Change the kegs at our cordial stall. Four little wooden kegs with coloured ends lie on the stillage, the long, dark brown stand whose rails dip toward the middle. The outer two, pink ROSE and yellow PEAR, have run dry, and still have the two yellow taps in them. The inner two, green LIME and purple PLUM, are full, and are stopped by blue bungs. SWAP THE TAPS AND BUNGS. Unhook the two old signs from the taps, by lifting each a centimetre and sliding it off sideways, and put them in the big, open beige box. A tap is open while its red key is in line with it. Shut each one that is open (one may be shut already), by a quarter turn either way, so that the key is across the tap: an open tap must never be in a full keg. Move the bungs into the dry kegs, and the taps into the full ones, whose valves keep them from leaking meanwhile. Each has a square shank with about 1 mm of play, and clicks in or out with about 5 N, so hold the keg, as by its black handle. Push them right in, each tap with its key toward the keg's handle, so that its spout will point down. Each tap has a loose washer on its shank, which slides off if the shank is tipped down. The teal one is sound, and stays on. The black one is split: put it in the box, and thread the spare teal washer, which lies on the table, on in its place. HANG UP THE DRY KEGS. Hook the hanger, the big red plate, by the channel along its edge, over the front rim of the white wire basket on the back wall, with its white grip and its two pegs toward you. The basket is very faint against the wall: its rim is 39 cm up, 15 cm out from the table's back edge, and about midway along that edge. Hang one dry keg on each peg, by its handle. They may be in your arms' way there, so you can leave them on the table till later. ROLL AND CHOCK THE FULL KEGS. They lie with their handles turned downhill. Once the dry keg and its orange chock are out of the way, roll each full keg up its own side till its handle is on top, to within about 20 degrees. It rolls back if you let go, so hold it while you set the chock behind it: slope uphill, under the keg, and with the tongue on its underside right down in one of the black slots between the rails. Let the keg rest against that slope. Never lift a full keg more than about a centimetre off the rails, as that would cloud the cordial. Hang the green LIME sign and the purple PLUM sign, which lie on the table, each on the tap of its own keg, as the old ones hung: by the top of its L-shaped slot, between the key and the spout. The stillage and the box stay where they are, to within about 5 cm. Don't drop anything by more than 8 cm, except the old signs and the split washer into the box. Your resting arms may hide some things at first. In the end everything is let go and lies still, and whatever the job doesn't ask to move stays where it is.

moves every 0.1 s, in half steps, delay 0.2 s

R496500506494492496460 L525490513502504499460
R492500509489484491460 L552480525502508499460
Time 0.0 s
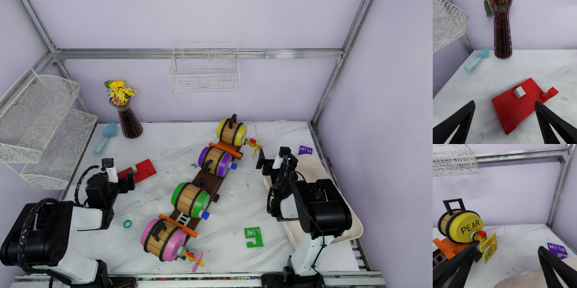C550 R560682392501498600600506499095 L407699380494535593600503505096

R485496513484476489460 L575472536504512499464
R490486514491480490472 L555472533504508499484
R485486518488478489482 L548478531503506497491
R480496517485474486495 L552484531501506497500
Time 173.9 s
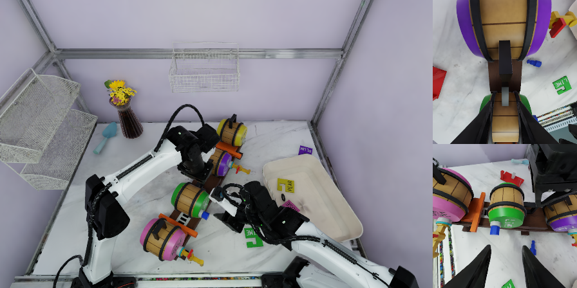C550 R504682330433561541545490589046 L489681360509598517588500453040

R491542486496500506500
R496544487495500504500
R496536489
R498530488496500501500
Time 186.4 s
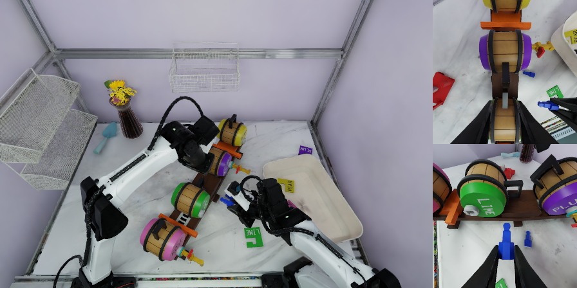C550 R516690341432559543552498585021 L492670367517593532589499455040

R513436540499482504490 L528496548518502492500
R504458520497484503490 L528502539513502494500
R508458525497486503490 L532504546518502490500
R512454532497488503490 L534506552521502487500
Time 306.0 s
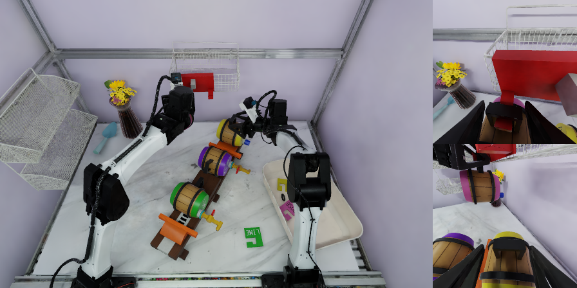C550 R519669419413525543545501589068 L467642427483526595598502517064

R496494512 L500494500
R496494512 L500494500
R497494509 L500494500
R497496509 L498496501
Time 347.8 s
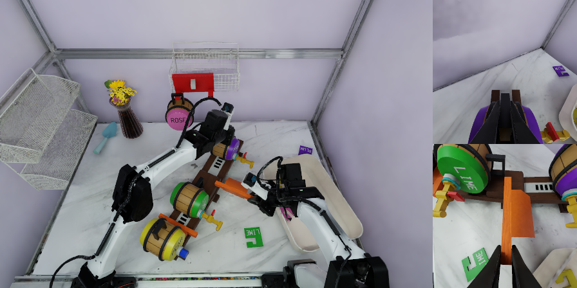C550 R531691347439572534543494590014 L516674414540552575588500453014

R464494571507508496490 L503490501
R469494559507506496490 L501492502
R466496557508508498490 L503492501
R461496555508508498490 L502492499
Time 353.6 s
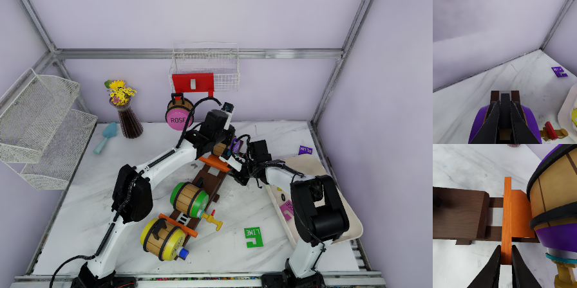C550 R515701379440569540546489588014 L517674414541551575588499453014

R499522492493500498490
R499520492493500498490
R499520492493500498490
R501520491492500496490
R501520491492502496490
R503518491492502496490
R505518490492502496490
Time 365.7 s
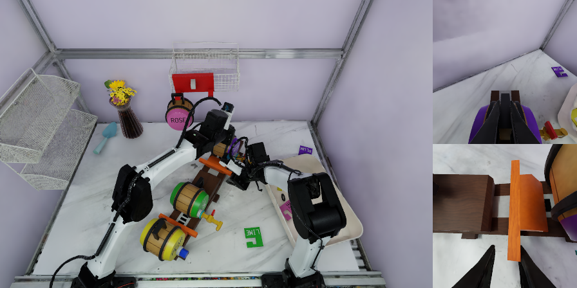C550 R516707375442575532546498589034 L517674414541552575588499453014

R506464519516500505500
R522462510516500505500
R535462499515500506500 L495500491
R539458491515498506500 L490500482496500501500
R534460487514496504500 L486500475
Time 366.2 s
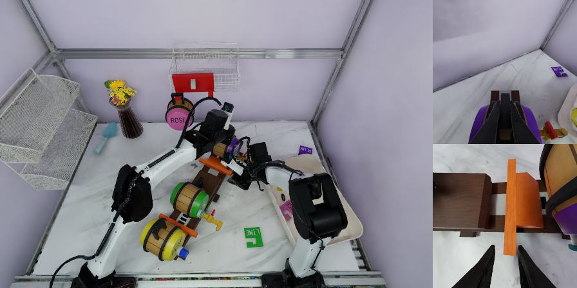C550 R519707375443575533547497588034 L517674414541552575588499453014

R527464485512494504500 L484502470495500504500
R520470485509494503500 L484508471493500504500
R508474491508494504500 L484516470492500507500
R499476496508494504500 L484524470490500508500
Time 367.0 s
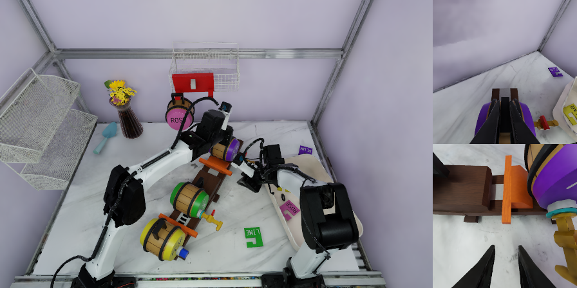C550 R527704372442574535547495588034 L514669410542550576588499452014

R495478504508498504500 L484540470486498509500
R497484505505498503500 L486540475486498509500
R499492504 L489542478486500509500
R499498504 L487542479486500509500
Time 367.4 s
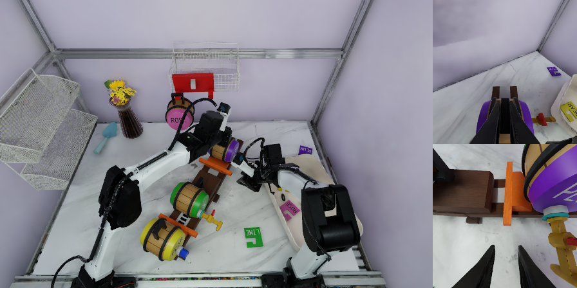C550 R526702372441572536546494588034 L513668408542549576588499453014

R499498504 L487544479486500509500
R499498504 L489544478486500509500
R499498504 L490544482487500511500
R499498504 L491544486489500510500
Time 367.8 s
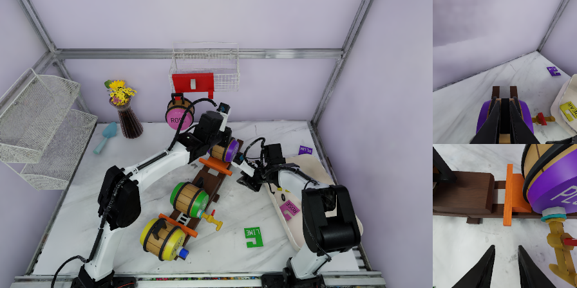C550 R526701372440572536546494589034 L513668407542550576588498453014

R499498504 L492542488489500510500
R499498504 L494542489489500510500
R499498504 L496542493490500509500
R499498504 L496542493490500509500
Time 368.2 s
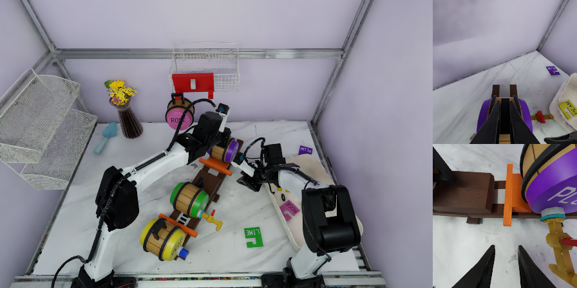C550 R526701372440572536546494589034 L512668406542550576588498453014

L496540493490500509500
L496540493490500509500
L496538493490500509500
L496538493490500509500
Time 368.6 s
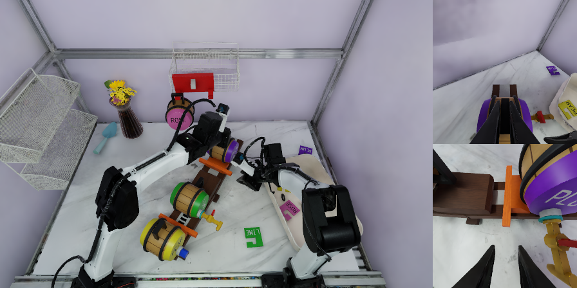C550 R526701372440571537546493589034 L512668406542550576588498453014

L496538493490500509500
L496538493490500508500
L496536495490500508500
L496534495492500507500
L496532495492500507500
L496532495492500507500
L497516499497500503516
L500502500500500500516
L506484506506500494509
L514460517515500487500
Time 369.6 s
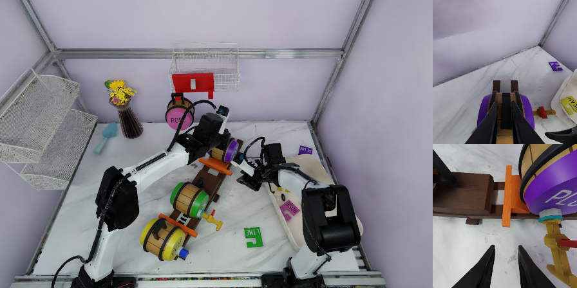C550 R526701372440571536546493589034 L510674404538558572588501453029

L517454520517502486500
L517454520516502484500
L518452522516502484500
L519450521518502484500
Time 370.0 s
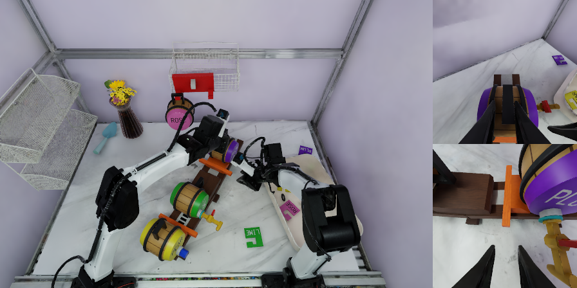C550 R526701372440571536546493589034 L510675403537559572589501454029

L519450521518502484500
L519452521518502484500
L516456518515502487500
L513464515513502489500
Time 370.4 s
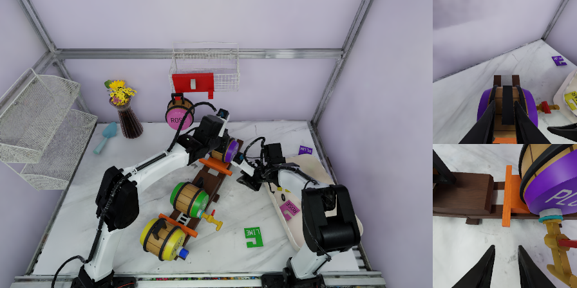C550 R526701372440571536546493589034 L510673404538557573589501453029

L510470511510500491500
L505478509506500494500
L502486506
L501494502
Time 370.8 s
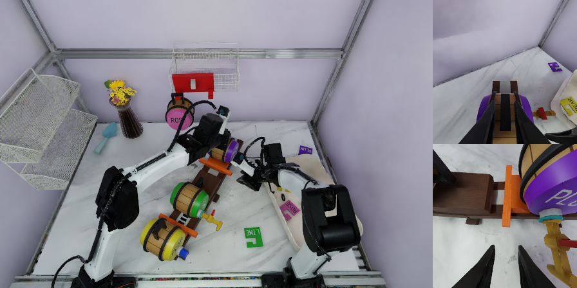C550 R526701372440571536546493589034 L512670406541552575588499453029

hold
L498504501
L498504501
L497504499
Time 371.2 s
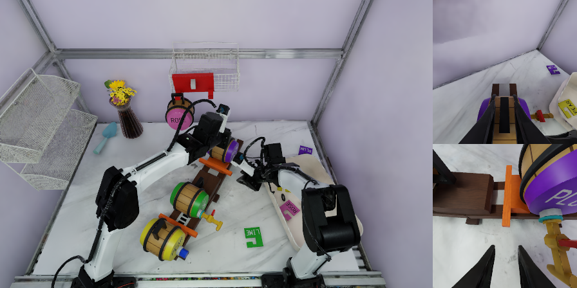C550 R526701372440571536546493589034 L513668406541551576588498453029

L497506499
L497506499
L497506499
L497508499
L499506498
L499506498
L499506498
L497504499
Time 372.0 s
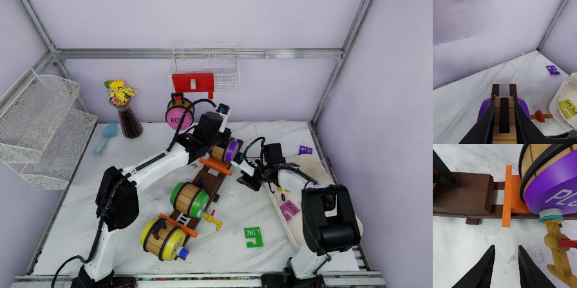C550 R526701372440571536546493589034 L513668406541550576588498453029

L500504500
hold
hold
R483486480504500505534 L491492486
R465472459506500511534 L484482470
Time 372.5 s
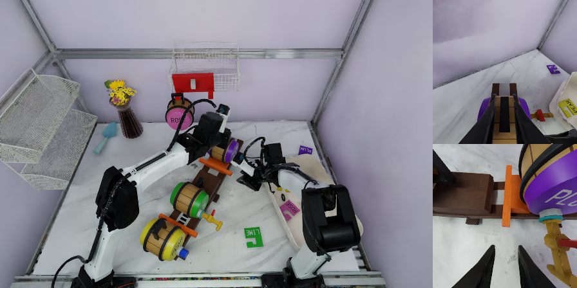C550 R526701372440571536546493589034 L512668406541551575588498453029

R454460442507500515518 L474474458
R445444436508500516500 L460454444
R448436443506502519500 L454432435505500496500
R452440444504504518500 L448426433505500496500
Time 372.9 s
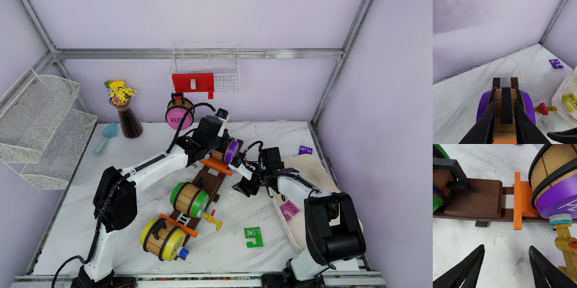C550 R522698367437568537545493589067 L510673403539555573588499453029

R457444445503506516500 L444434432503500497500
R459446444501506516500 L437456430498502501500
R462444447501506516500 L432472428494502502500
R476462464500506513500 L449480447
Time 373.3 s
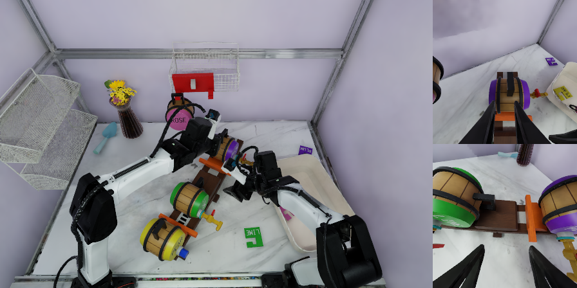C550 R512686357431561539544493589068 L501665392540555573588499453029

R476464464499506511500 L448480445496502501500
R472462459499506511500 L440482444494502502500
R464452449502504512500 L425484432493502504500
R476462459501506510500 L443478447
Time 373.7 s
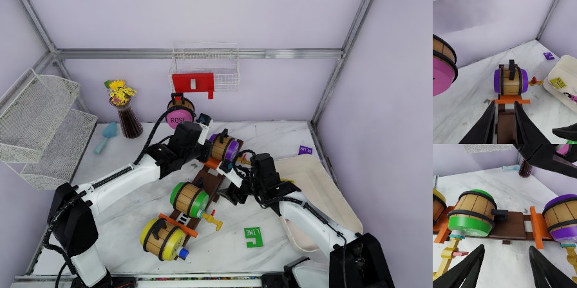C550 R507680352428556540545494589068 L495663385540558571588499452029

R479466463499508511500 L445476447496502501500
R477468461497508511500 L441486443495502504500
R467458452500506513500 L427496431492502507500
R480466464501506510500 L442492445496502506500
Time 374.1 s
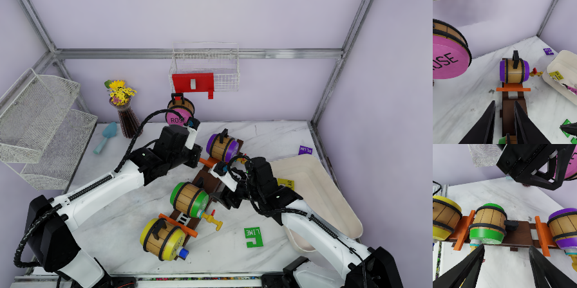C550 R501672345424551541544494589068 L486660377539560570588498452029

R478464465501508510500 L442488445495504504500
R474460464502510512500 L439492442493504504500
R461448452503506516500 L426498429490504508500
R475452468505508515500 L443496443494504506500
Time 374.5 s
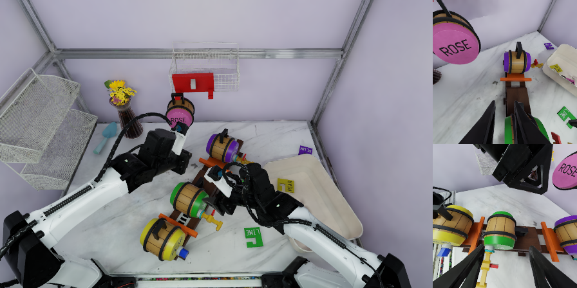C550 R496667338422547541544495590068 L477659370538563568588499452029

R475450475506510517500 L445496440494504506500
R470446472509512520500 L442504437492504507500
R457440457510508524500 L430508428490504508500
R470444474509510522500 L445502442491504505500
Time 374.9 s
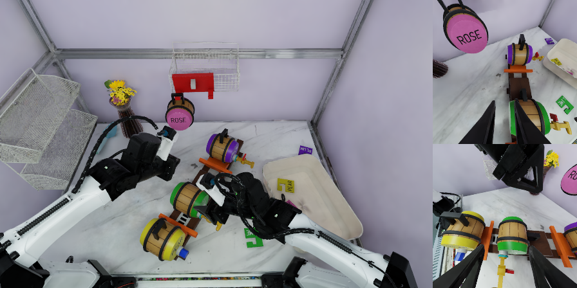C550 R489664329420544540543497590068 L467657361537566565588499452029

R474454477509512522500 L445500440491504505500
R470462474510514524500 L442506437490506508500
R459468459509510527500 L430508428488506508500
R472480471507510521500 L447506440492506507500
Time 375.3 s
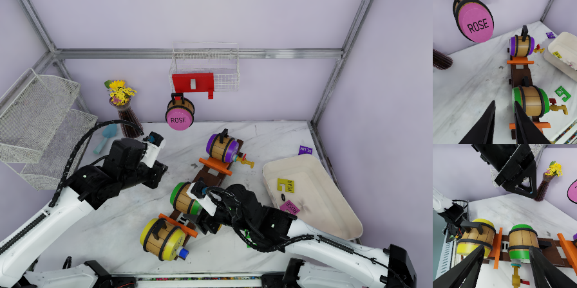C550 R483659323417538540543497590068 L460655355536568564588499452029

R472498478505512522500 L471510457493506504500
R469510475505514522500 L489518474493506504500
R463518464505510522500 L494520483495504504500
R473508475505510522500 L496516487
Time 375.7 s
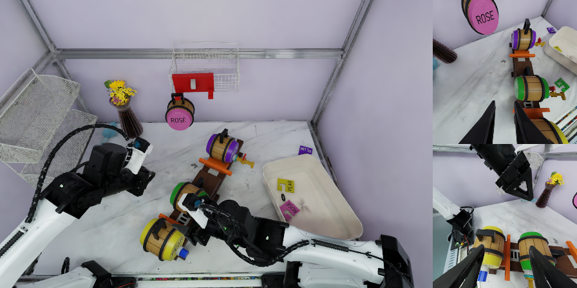C550 R476660314414530541542497591068 L452654348535570562587499451029

R482496491506512523500 L496514489
R488492496506512523500 L496510489
R487498492502510520500 L497506490
R491502492502508518500 L498500494
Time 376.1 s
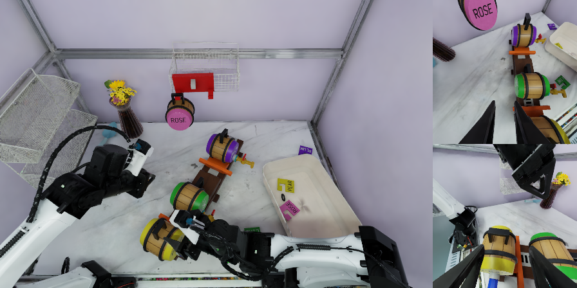C550 R471664309413526542543496590068 L452656347535572560587499451029

R494498496501508516500
R497496497501506516500
R496496495501506515500
R498500494500506513500
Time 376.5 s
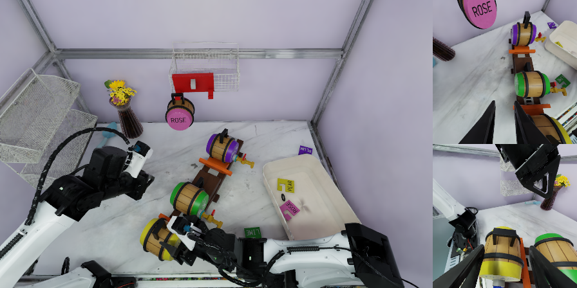C550 R469667307413523544544496590068 L452656346535572560587500450029

R498502492500504513500
R501500496499504511500
R504496501499504511500
R507492502499504509500
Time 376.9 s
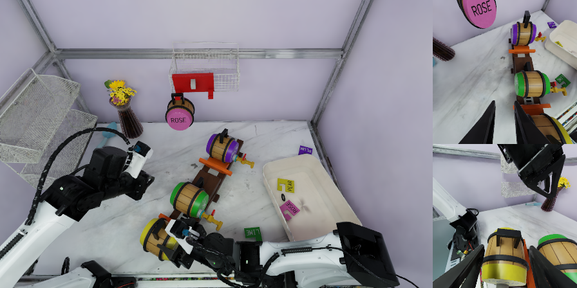C550 R467668306412520544544497590068 L452656346535572560587499450029

R507494502501504508500
R509496501500504506500
R509496501500504506500
R506496500
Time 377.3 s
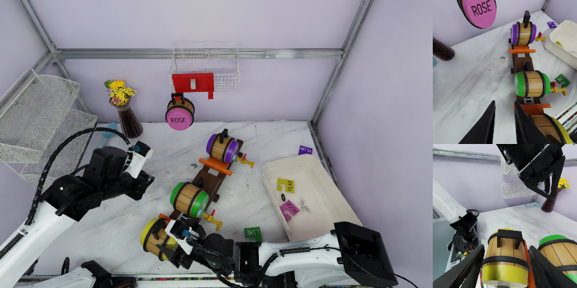C550 R467668306412518544544497590068 L452656346535572560587499450029

R504492501
R502492499
R502494499
R502496499
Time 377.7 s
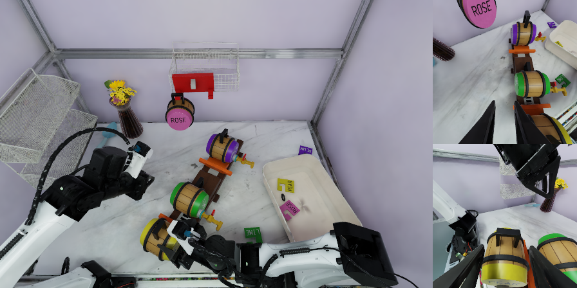C550 R467668306413517545546498589068 L452656346535572560587499450029

hold
hold
hold
hold
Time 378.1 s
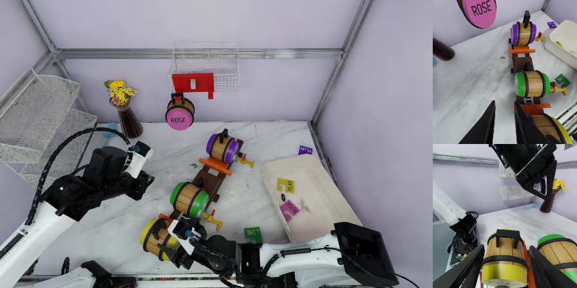C550 R468667306412516546546499589068 L452656346535572560587499450029

hold
R485504507496500501500
R475506514
R468508517493500504500
R471498516495500504500
R473482513495500510500
R472476511497498509500
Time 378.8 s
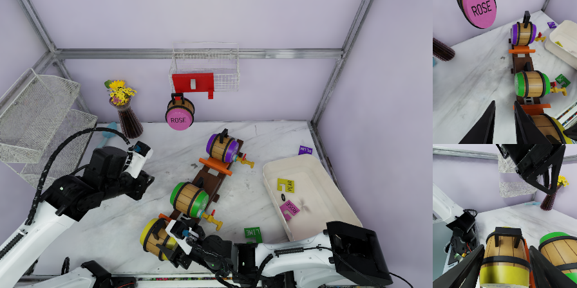C550 R466671307413519546547499588068 L452656346535572560587499450029

R471482514497498509500
R471488514496498508500
R471488514496498508500
R470486512496498508500
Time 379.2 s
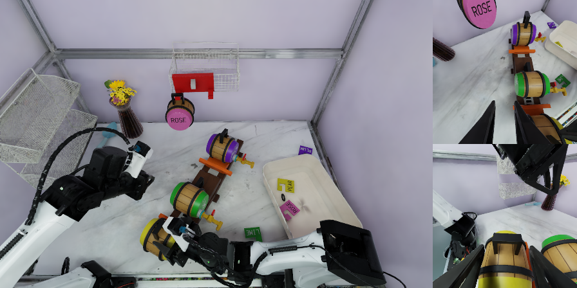C550 R463670309413517546547503588068 L452656346535572560587499450029

R476484510496498508500
R481484506498498507500
R485486505
R487488504
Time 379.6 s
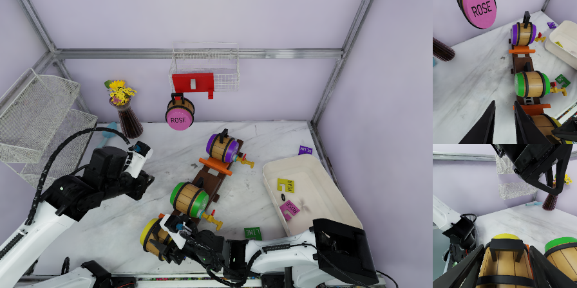C550 R461670310413517546547505588068 L452656346535572560587499450029

R487490504
R487490506
R489490506
R494492502
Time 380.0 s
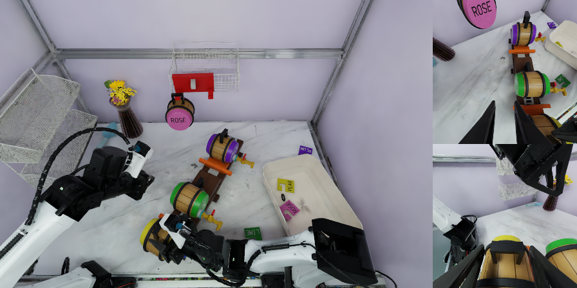C550 R460670310412516545547505588068 L452656346535572560587499450029

R497496499
hold
hold
R500502500499500498460
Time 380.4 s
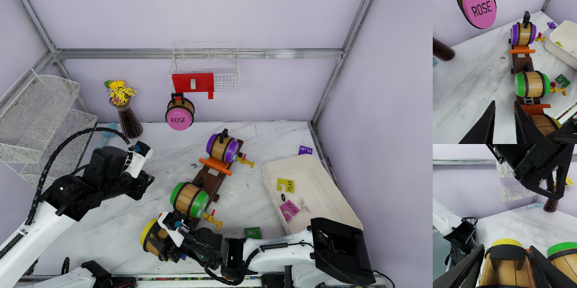C550 R459668310412515545546506588068 L452656346535572560587499450029

R500502500499500498460
R500502500499500498460
R500502500499500498460
R500502500499500498460
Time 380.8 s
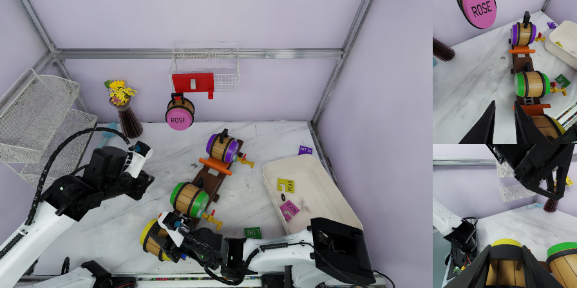C550 R459668310412515545546506588044 L452656346535572560587499450029

R500502500500500500460
hold
hold
hold
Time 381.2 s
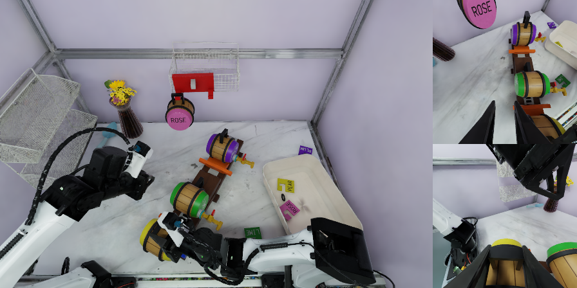C550 R459668310412515545546506588044 L452656346535572560587499450029

hold
R500480500
R500458500
R500438500
R504418499
R506398498502500508490
R506382498502500514490
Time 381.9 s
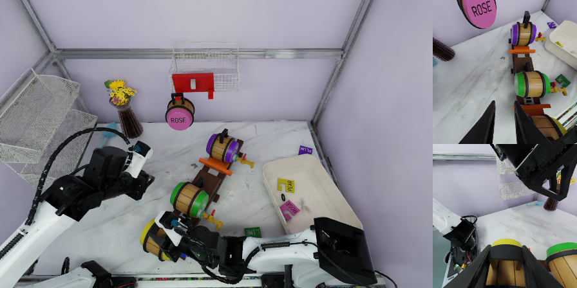C550 R459668310413520545546504589044 L452656346535572560587499450029

R523376486503506516490
R544376473502508514490
R578378462502518512490
R602374458502526512490
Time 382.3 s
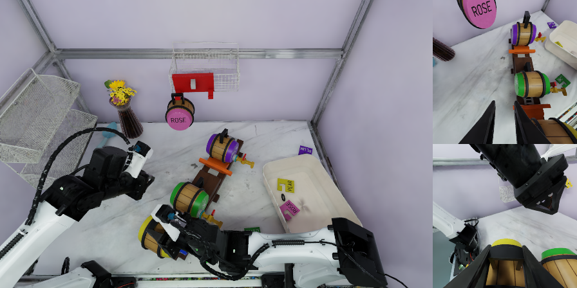C550 R460658310413522545547504588044 L452656346535572560587499450029

R622374485501536510490
R631378516502546508490
R617400554501548504490
R601422572501546502490
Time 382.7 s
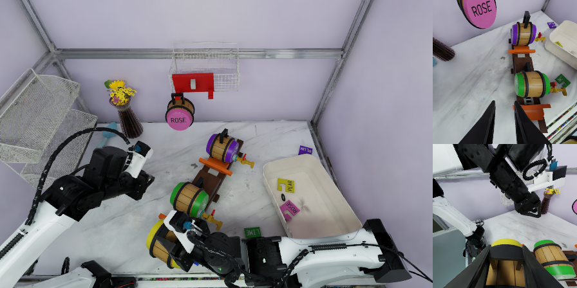C550 R475640301417520551553504585044 L452656346535572560587499450029

R584440578500542500490
R562458560501532502490
R554456562501526504490
R548450570502524508490
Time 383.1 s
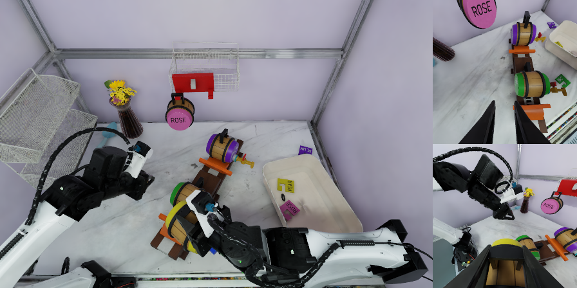C550 R486632311429523566568502573044 L452656346535572560587499450029

R549440585501526510490
R536440560502518514490
R524446555504512511490
R518454561504512507490
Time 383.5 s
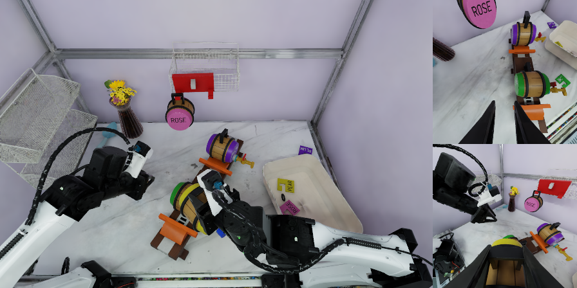C550 R492630322438524575577501563044 L452656346535572560587499450029

R519452576504514507490
R517452558507510508490
R512450555508508510490
R510448562508508510490
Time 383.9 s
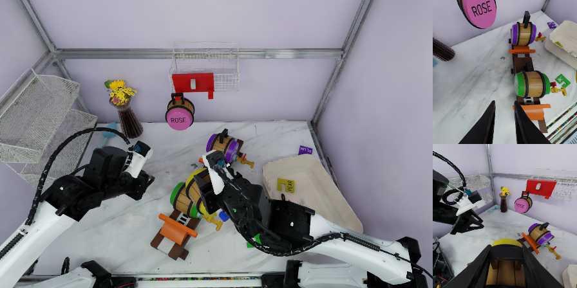C550 R495629333446527580583501556044 L452656346535572560587499450029

R508444577509512510490
R509444560510510511490
R506444557512508511490
R504438564513508513490
